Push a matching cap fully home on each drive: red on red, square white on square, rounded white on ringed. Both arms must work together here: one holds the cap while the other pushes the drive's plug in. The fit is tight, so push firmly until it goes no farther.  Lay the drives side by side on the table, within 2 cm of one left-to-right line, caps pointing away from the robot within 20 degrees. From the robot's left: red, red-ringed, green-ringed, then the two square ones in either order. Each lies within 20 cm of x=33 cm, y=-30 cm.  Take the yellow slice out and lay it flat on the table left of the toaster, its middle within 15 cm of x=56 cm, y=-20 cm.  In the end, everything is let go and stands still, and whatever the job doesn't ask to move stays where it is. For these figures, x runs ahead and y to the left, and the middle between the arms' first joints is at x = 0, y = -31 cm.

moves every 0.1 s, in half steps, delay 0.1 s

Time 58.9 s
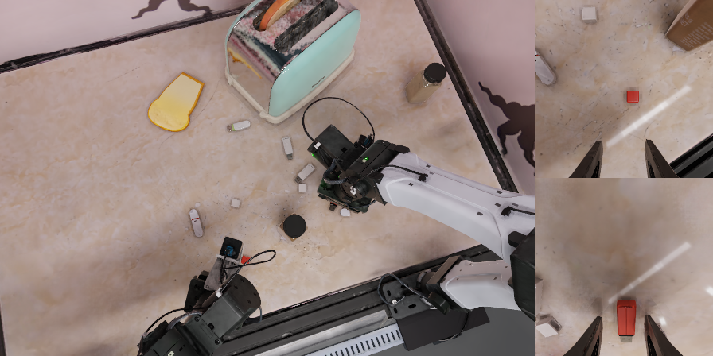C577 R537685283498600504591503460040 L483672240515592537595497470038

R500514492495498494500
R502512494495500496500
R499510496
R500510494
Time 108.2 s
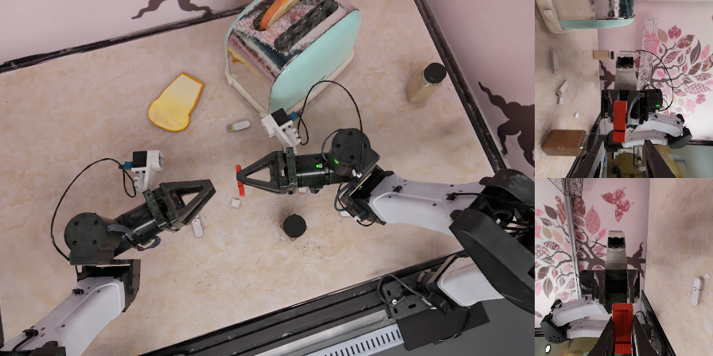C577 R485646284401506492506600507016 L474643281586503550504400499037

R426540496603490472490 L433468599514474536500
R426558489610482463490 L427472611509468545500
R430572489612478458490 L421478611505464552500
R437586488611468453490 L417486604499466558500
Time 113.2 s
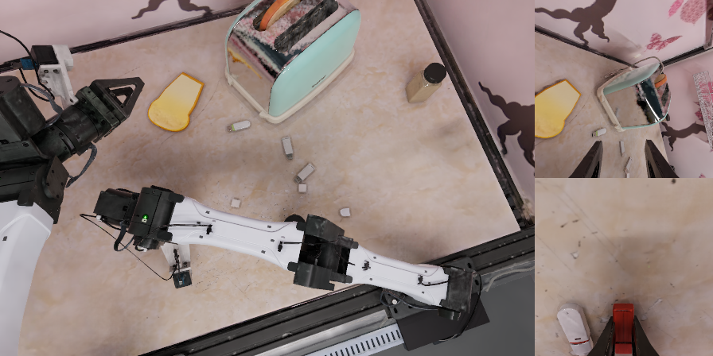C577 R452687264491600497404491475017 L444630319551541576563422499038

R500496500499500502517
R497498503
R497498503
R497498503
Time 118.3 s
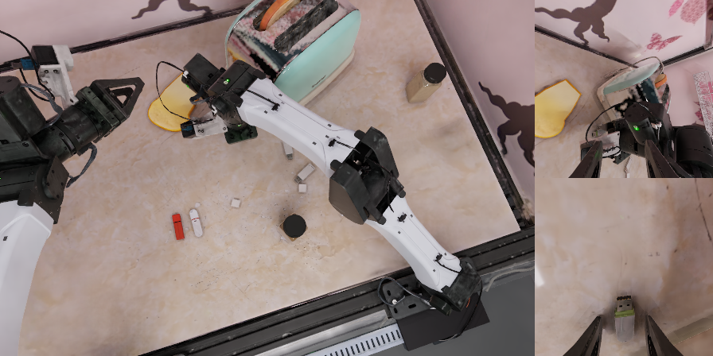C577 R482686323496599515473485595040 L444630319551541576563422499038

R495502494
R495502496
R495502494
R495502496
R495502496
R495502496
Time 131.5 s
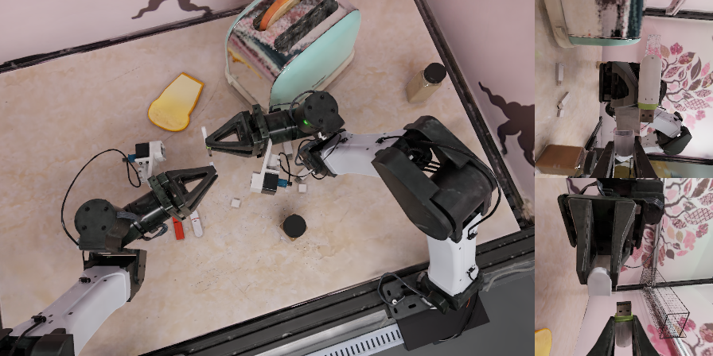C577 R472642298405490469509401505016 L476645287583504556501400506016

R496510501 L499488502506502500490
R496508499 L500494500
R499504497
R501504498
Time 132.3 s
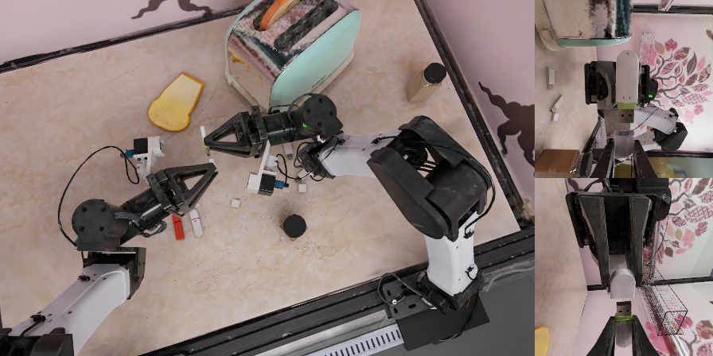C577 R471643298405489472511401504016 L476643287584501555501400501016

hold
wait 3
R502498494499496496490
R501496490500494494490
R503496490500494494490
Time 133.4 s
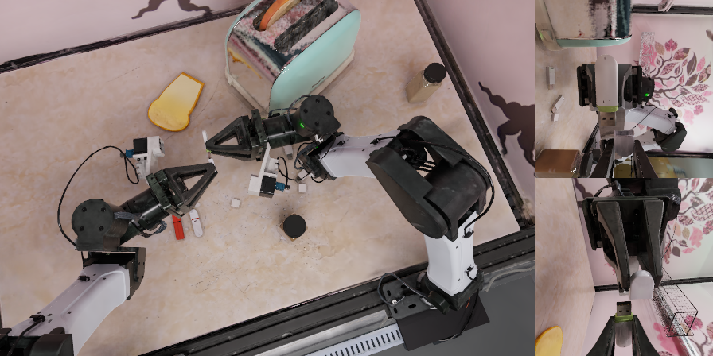C577 R472647298405492471506400506016 L476643287584501555501400501016

R502474494
R502474494
R501484496
R501494498
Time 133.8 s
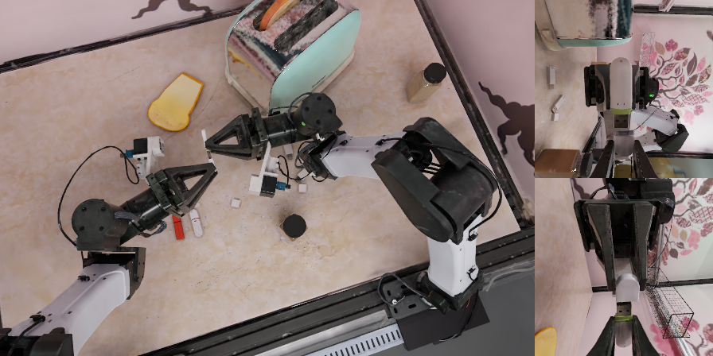C577 R472644297405492470507400504016 L476643287584502555501400502016

hold
hold
hold
hold
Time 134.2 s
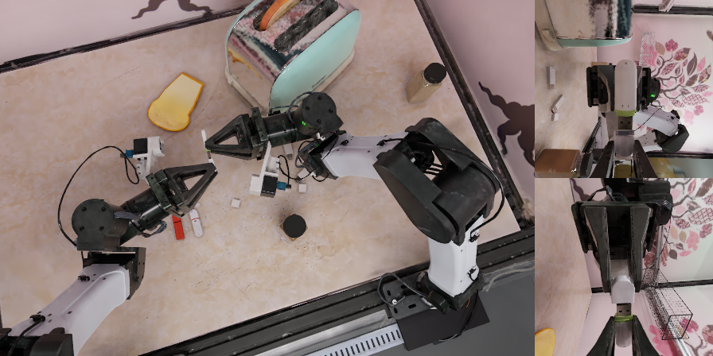C577 R472644297405492470507400504016 L476643287584502555501400502016

R500500508502504501490
R502498515504508501490
R502498515503508503490
R500496515503508503490
R499496510505506504490
R500498506505504504490
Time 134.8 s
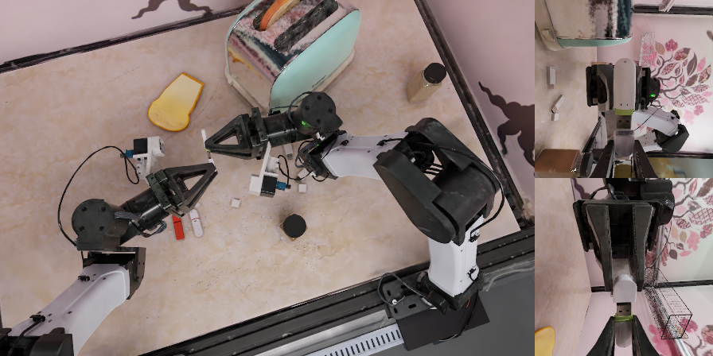C577 R472644297405492470507400503016 L476643287584502555501400502016

R501498504504502501490
R502498501500500500490
hold
hold
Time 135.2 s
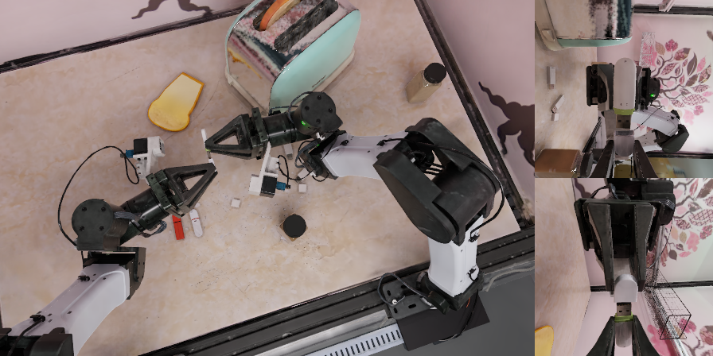C577 R472644297405492470507400502016 L476643287584502555501400502016

R501498496496498499490
R499498491496496499490
R500498487494494498490
R502500488492494498490
R502500488490492497490
R502500488490492497490
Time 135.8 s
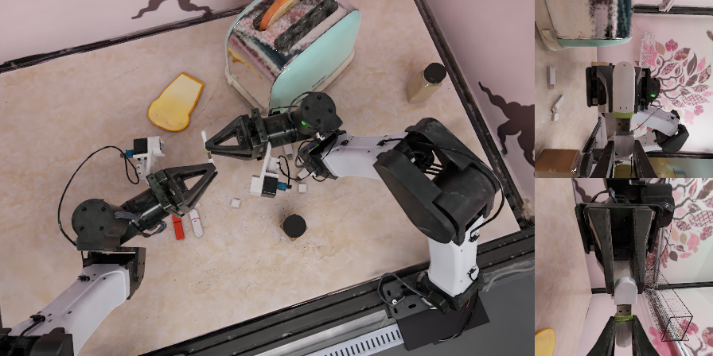C577 R472644296405493468507400503016 L476643287584502555501400502016

R501500490492494498490
R500498492496496499490
R500498494
R499498496
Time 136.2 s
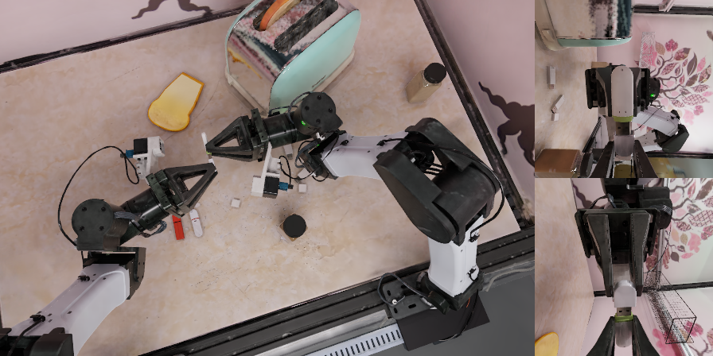C577 R472644296406493467505400506016 L476643287584502555501400502016

R499498496
R499498496
hold
hold
hold
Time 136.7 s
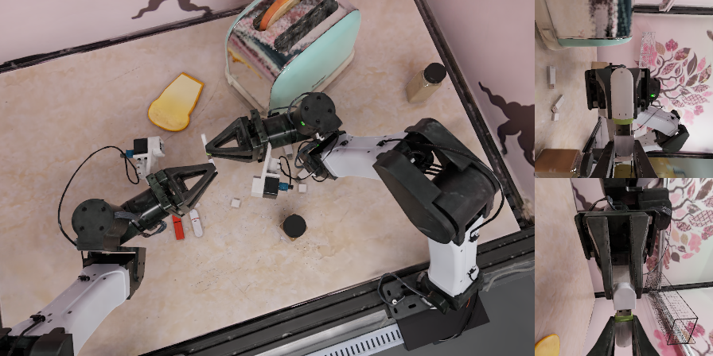C577 R472644295406493466505400507016 L476643287584502555501400502016

R498502479502492501490 L488498513498492499490
R498504460506484500490 L473496525497484497490
R500510418509468499490 L446490550501470498490
R503514377509452499490 L420484575503454499490
R507516351511440497490 L400480590504444499490
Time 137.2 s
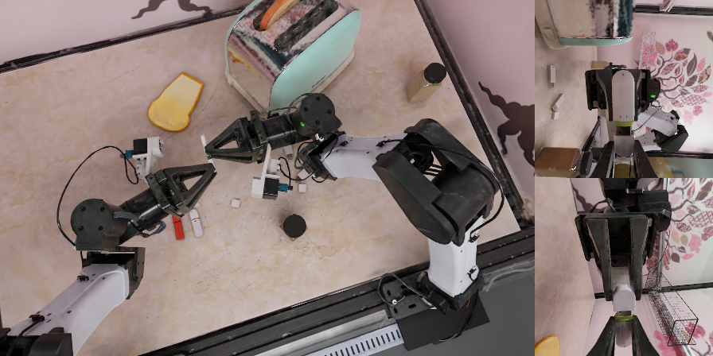C577 R472644294406493466505400507016 L476643287584502554500400503016

R514518328514428496490 L382474608507432498490
R520518309518418497490 L370468621509424499490
R528518291520408498490 L356466631511416499490
R530516277518402497490 L344458636515406500490
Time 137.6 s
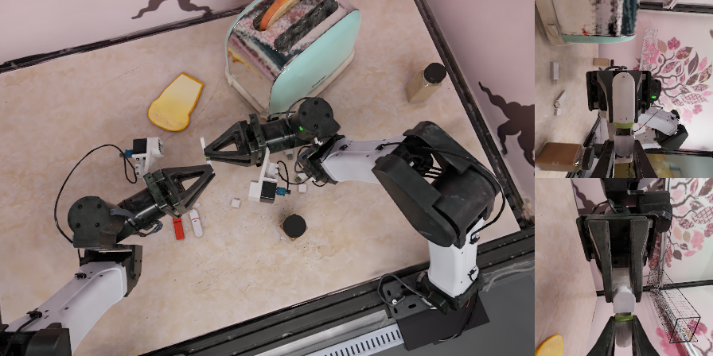C577 R471645294405494469504400508016 L475644287585502552500400505016

R533516261516396497490 L329454639517396499490
R541518249516386497490 L322452645519394500490
R549518239518374497490 L314448653519392500490
R547522236522374496490 L312450653517388499490
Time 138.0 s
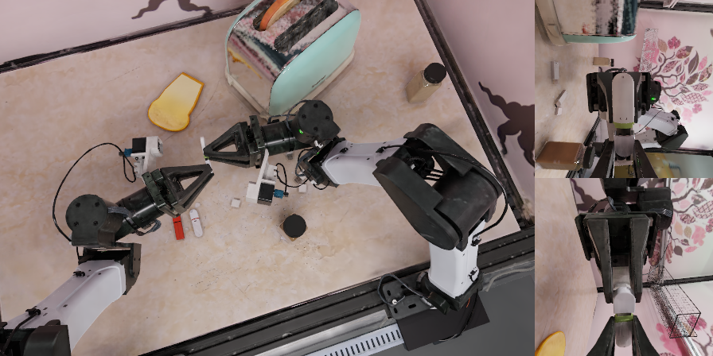C577 R471645294404493472504401509016 L474644287586502551500400504016

R546528234528376496490 L308456650511382499490
R550528235528374496490 L310456650511386499490
R553528238528370498490 L314454653511388499490
R546524267526384498490 L339458640511398499490
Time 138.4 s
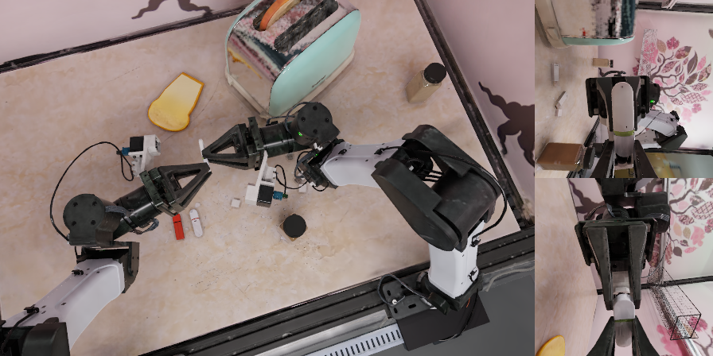C577 R471645293404493471504401510016 L474644288586502552500400504016

R537520294523398499490 L364464625511410499490
R528512350519422500490 L409472597508432500490
R519506405516446501490 L452480567506454500490
R517502440512460502490 L475484547504466499490
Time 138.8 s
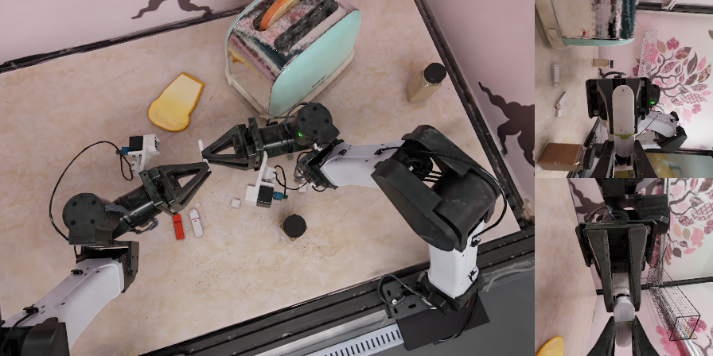C577 R470645293405493471505401510016 L473644288586502552500400504016

R515498473512476502490 L498490527502480501490
R512496481510480503490 L500490521502482501490
R508496488510484503490 L500492515502488501490
R504496487510486503490 L496492513502488501490
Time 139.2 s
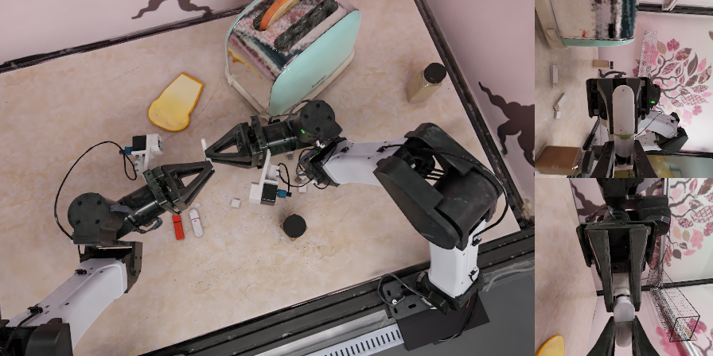C577 R472645293405493469504401509016 L475644288585502553500400504016

R503496484508486502490 L494492513502488501490
R500496485508486502490 L494492513502488501490
R500496485508488502490 L492492512502488501490
R500496485508488502490 L492492512502488501490
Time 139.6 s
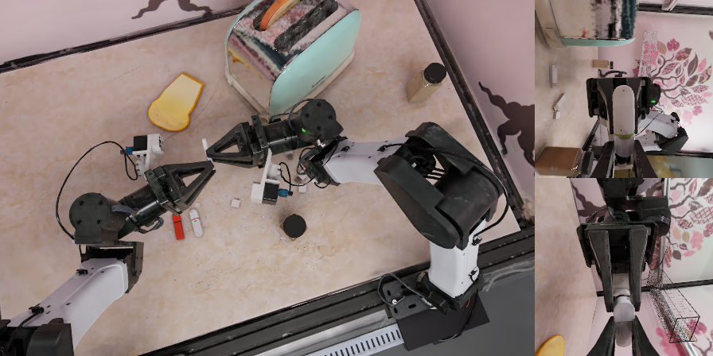C577 R472645293405493469504400509016 L475644288585502553500400504016

R500496485508488502490 L492492512502488501490
R500498485508488502490 L492494512502488501490
R501500484506490502490 L492496512500490500490
R501504484504492501490 L493500510500492500490
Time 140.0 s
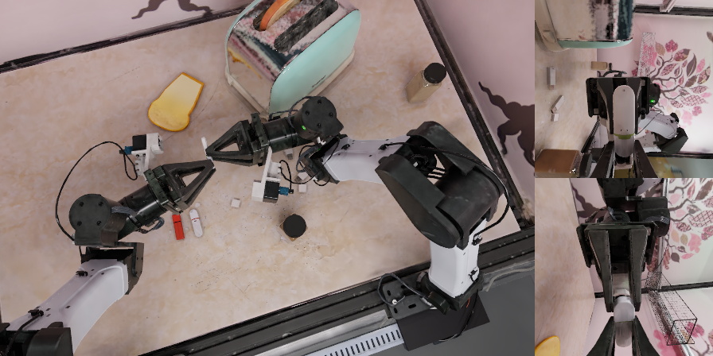C577 R472644293406493467505400507016 L476643289584502554500400503016

R500506485504492501490 L491502510498492499490
R500506485502492501490 L491502510498492499490
R500506485502492501490 L491502510498492499490
R500506485502494501490 L493502510500494500490
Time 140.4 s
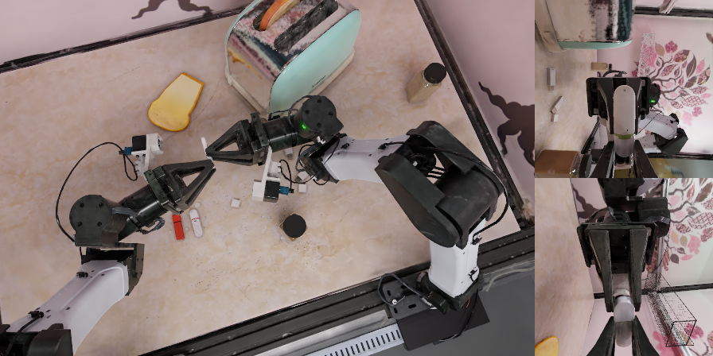C577 R472644293406493466505400506016 L476643289584502555500400503016

R500504485502494501490 L493500510
R500504485 L493500510
R500504487 L493500510
R500504485 L493500510
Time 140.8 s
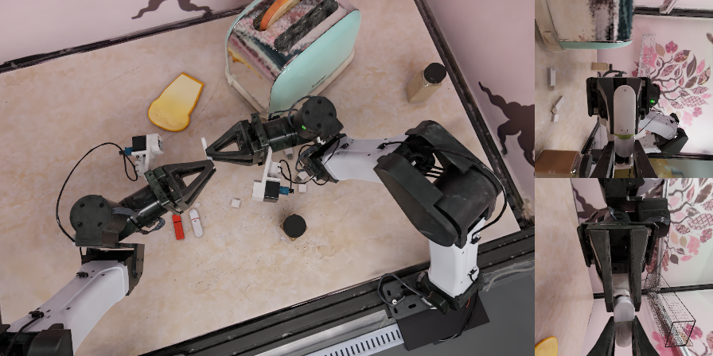C577 R472644293406493466506400506016 L476643289584502555500400503016

R500504485 L493500510
R500504485 L493500510
R500504487 L493500510
R500504487 L493500510
R500504487 L493500510
R499504470503488499490 L482498517500488500490
R499504456503482497490 L471496526500482500490
R502508413506464495490 L442490551502466501490
R505512370508446494490 L412486575504450501490
R510514342508434494490 L390480589504438499490
R516516316511422493490 L369474604507428498490
R524518298513412493490 L353472613507422498490
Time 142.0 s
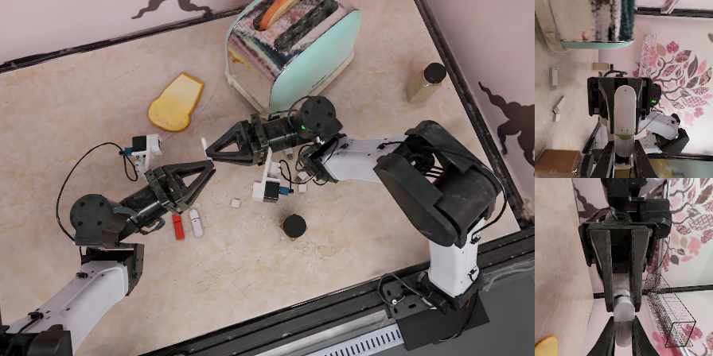C577 R472644293406493466506400505016 L475643289584503555501400504016

R530520279516402495490 L338470623507416498490
R534516265513398493490 L324462627513404500490
R537512249511396493490 L310454631519392500490
R548514240513384493490 L303452641519392500490
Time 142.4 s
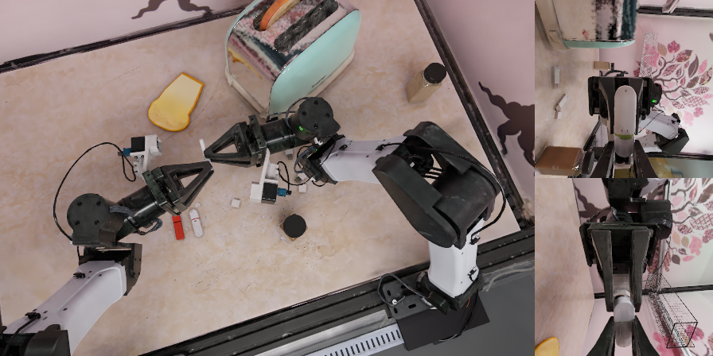C577 R471645293406493467505400505016 L474644288584503554501400505016

R560514229513374493490 L296450650520394498490
R557522224521376494490 L291456646513388498490
R554534221528378492490 L287464645507380498490
R562534222530374493490 L292464649507384498490
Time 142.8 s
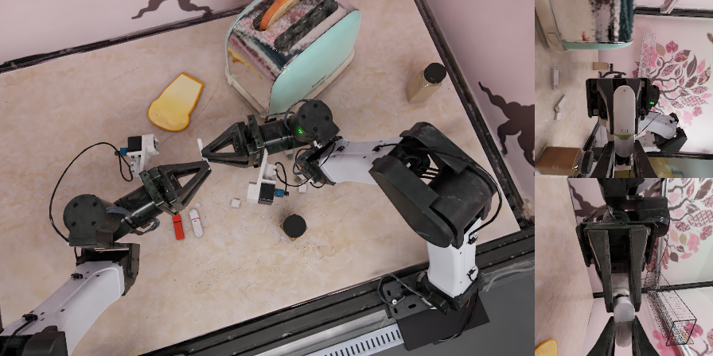C577 R470644293406492468506400507016 L473643288584503554501400504016

R572530223526368491490 L297462654509390497490
R564520250514380496490 L329462637509402497490
R554514276504394495490 L354464624509412497490
R542508333499420497490 L403472595508436496490
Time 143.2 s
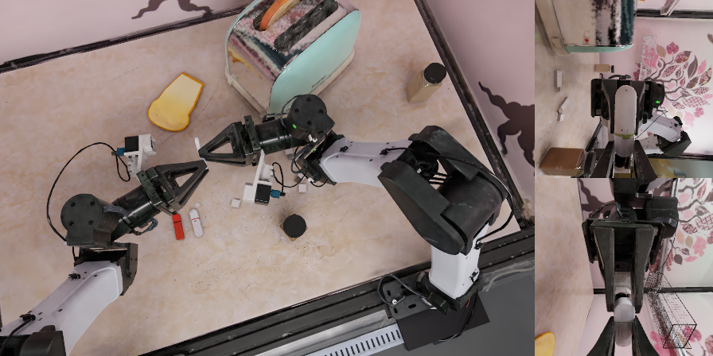C577 R469644293405496469504400500016 L472643288583503555502400503016

R527502393498444499490 L449482568503458497490
R522504431498460499490 L470486547503470497490
R517500467498476499490 L495492528501484498490
R514498477498480499490 L497494522501486498490
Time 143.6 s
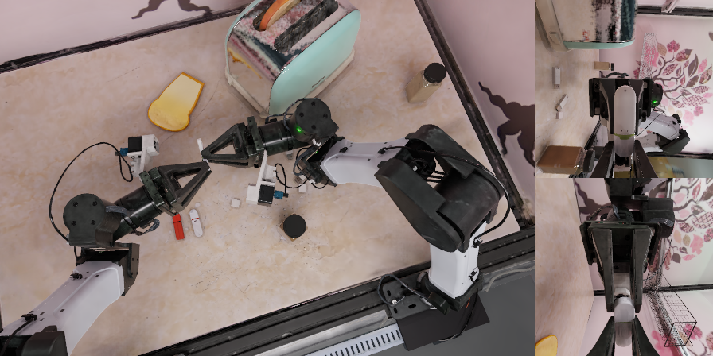C577 R471644293405494468505400503016 L474643288584503554501400504016

R509498484498486499490 L497494516501490498490
R506498481498488499490 L493494515501490498490
R504498480498488499490 L491494514501492498490
R502498480498490499490 L489494513501492498490
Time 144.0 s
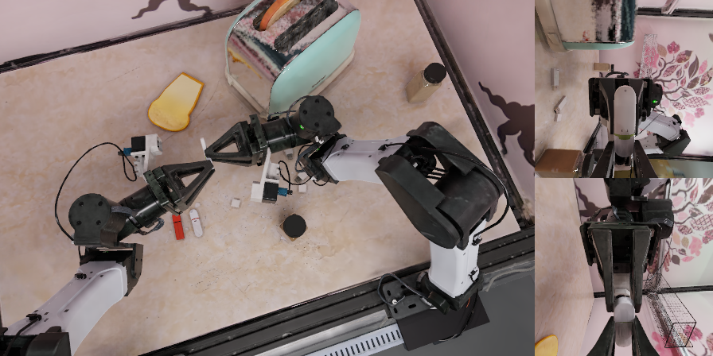C577 R472644293406494467505400504016 L475643289583503555501400504016

R502498480498490499490 L489494513501492498490
R502498480498490499490 L489496513501492498490
R502498480498490499490 L489496513501492498490
R502498480498490499490 L489496513501492498490
R502498480498490499490 L489496513501492498490
R502498480498490499490 L489496513501492498490
R502498480498490499490 L489496513501492498490
R502498480498490499490 L489496513499492497490
R502498480498490499490 L489496513499492497490
R502500480498490499490 L489496513501492498490
R501500490498494499490 L494500506500496500490
R500500500500500500490 L500502500500500500490
L500502500500500500519
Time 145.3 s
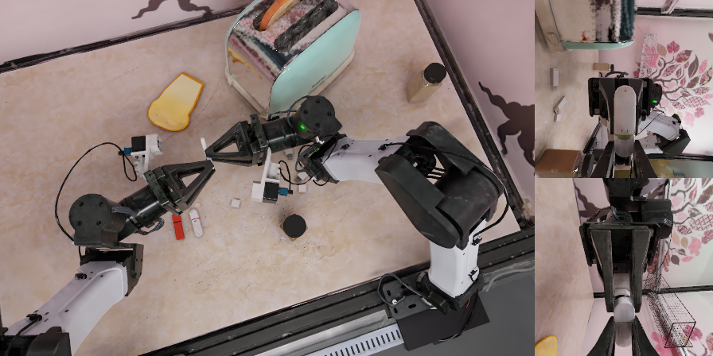C577 R472644293406494466505400504016 L475643289584503555501400503016

L497502501500500500519
L498502499500500500515
R498504506 L503496499
R496506505497504497490 L503496497
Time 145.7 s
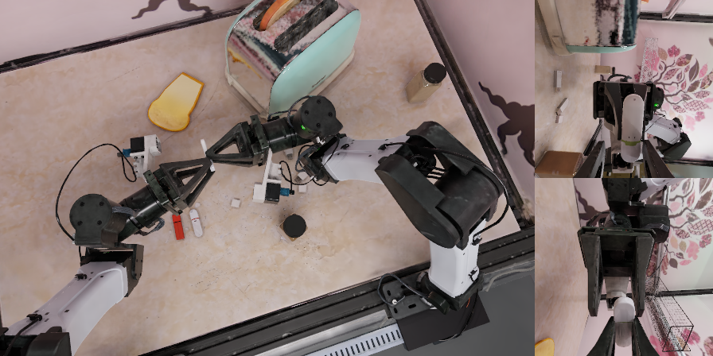C577 R472644292407493464506400503016 L475644289582504557501400505033

R496506505497504497490 L504496495
R496506505497504497490 L490494486
R496506505495504496490 L477494478
R502506513489506494490 L457492457501504503500
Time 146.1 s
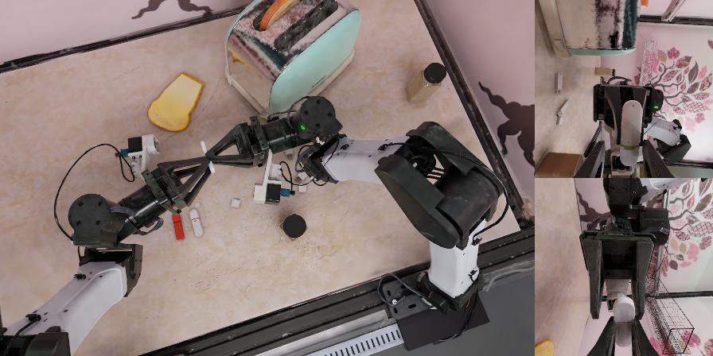C577 R472644290408494461506400502016 L472644290580504559501400505033

R513504540482516492490 L451490430503508503500
R501510549455522475490 L457482422506502514506
R489516549428528461490 L470480421507496525506
R474522544405534447490 L484496426502490540500
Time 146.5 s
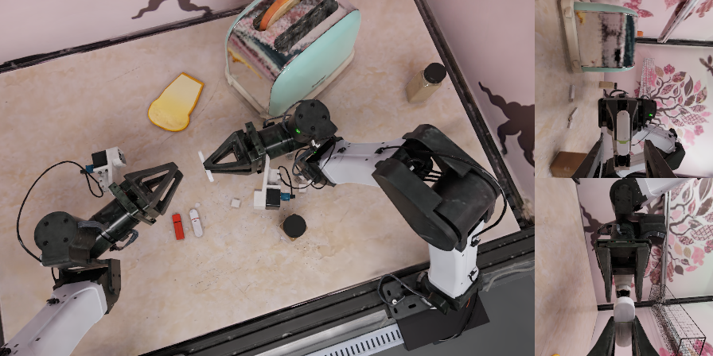C577 R471646288409496459500401511016 L460643286572506569504400505037

R467520544393540439490 L484518430494480553500
R461530536385544432490 L478554430482478564500
R461540538382548427490 L473580425472478571500
R462546541385554426490 L471604411461484578500
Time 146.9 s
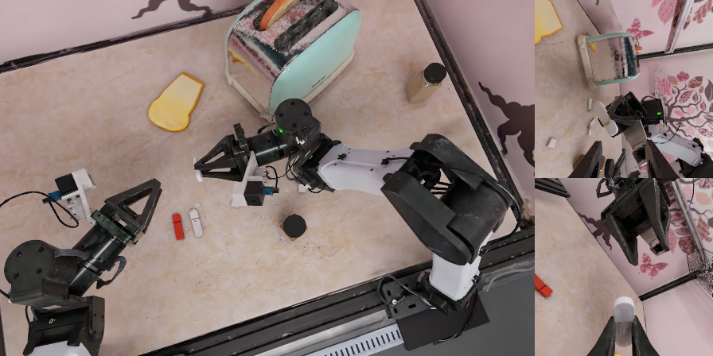C577 R466650287406506466475421555016 L453638278555520581530405504039

R466550542388558423490 L470612401453490582500
R472552537393564420490 L477604399453502577500
R477554533397566420490 L480590404454510572500
R488552526404572418490 L490562426464514554500
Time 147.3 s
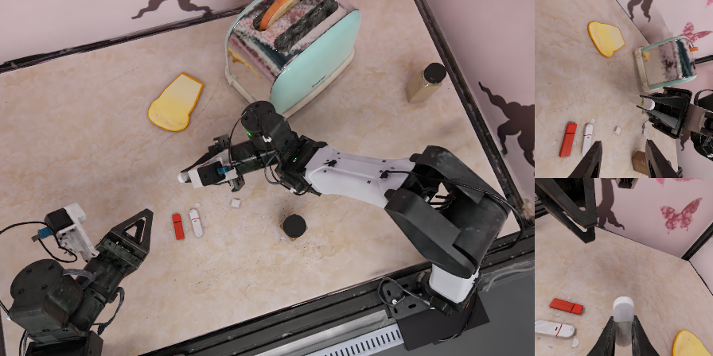C577 R459658286407527475467472590016 L445651265528553580563427526039

R496554520409576415490 L501538444473518538500
R508554513417580411490 L511516466486518519500
R516556509422584408490 L519502481494516506500
R530564505431588405490 L526492491501516498500
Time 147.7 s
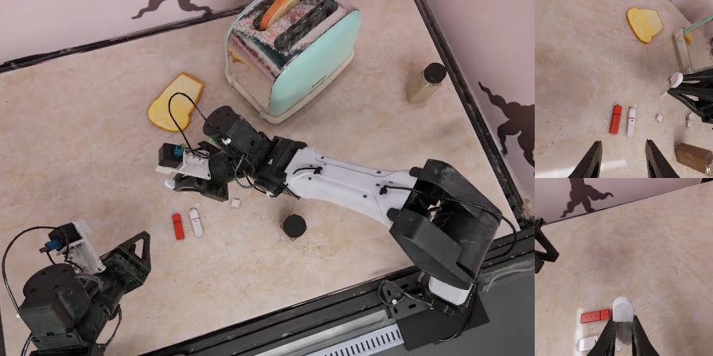C577 R454662282417552480490522597016 L441659257515570570577447536039

R539576504437592401490 L530484499504516495500
R552582500447594395490 L534482500505516491500
R561578498456596394490 L535482503505518491500
R572568497472596397490 L530482503505514491500
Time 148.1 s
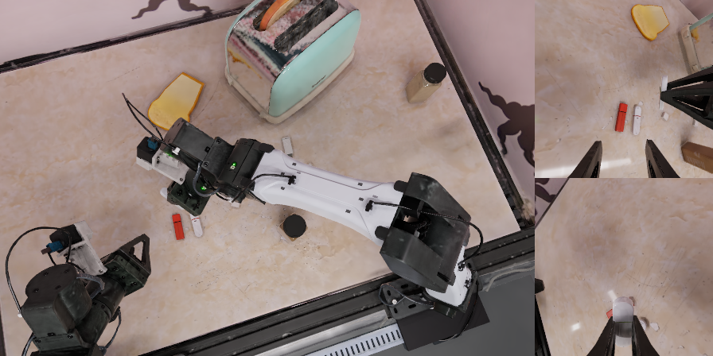C577 R453666276438577485536545582016 L441659256514571569579450536039

R578560497482594398490 L525486501505512491500
R590556499495590402490 L519492500502510492500
R598554501505584405490 L513496500502506494500
R606560508510570415490 L506500500
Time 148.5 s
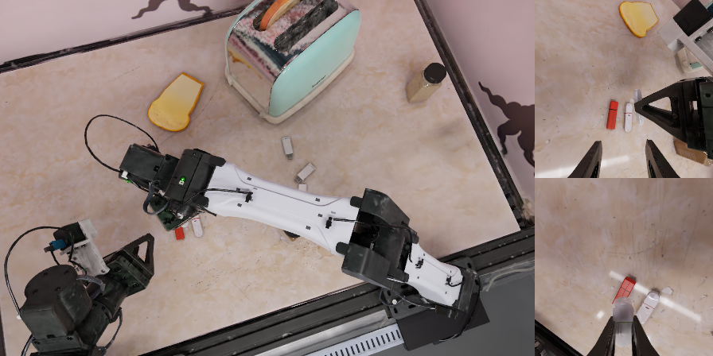C577 R455672270469595490577531556016 L444657257519569570579447531039

R602562515513558424490
R592558527515540440490
R571552533514528454490
R555538538514518469490
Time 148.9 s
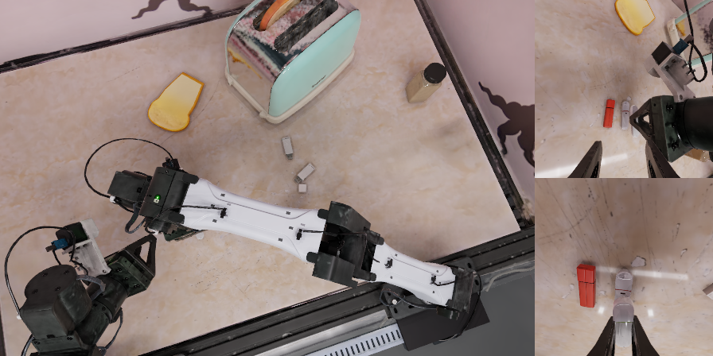C577 R463680266496600493593506538016 L445657257521569570579446529039

R541530538514512477490
R532524537512510481490
R532528537512508481490
R530526537512508483490
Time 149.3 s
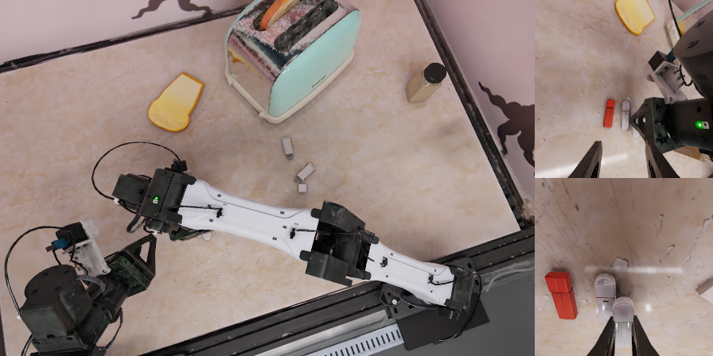C577 R465683266502600494594500534016 L445657257521569570579446529039

R530522537514506483490
R530516537513506485490
R530514537513506485490
R528514536513506485490
R528514536513506485490
R528514536513506485490
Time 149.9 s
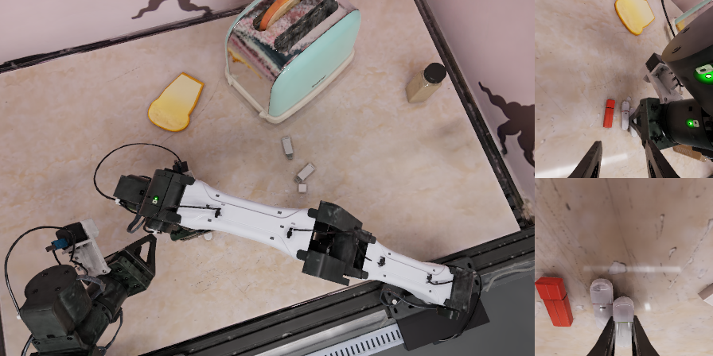C577 R466685266504600494594498534016 L445657257521569570579446529039

R525512533512506487490
R518508524509504492490
R512504521506504495490
R508502513
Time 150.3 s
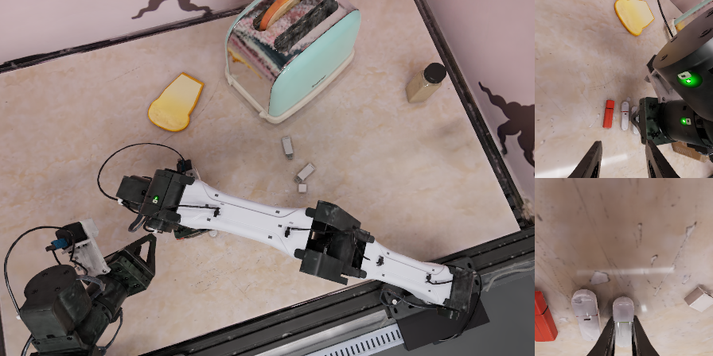C577 R468686268509600498594492533016 L445657257521568570579446529039

R506502506
R503502499
R502502494
R500502494
